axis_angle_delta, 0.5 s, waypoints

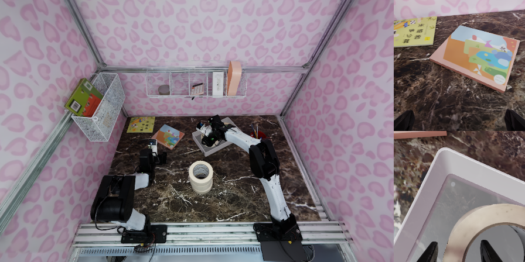R 493 7 39, 33 44 -83, 79 -61 0, 43. L 398 292 74, 89 -1 -46, -4 -100 -6, 92. Camera -106 63 879, 63 0 -78, -1 -100 -1

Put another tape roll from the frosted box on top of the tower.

right position: -0.3 -0.3 -0.5; rotation: -0.47 0.75 -0.46 0.8; gripper: 2.8
left position: 0.0 0.0 0.0
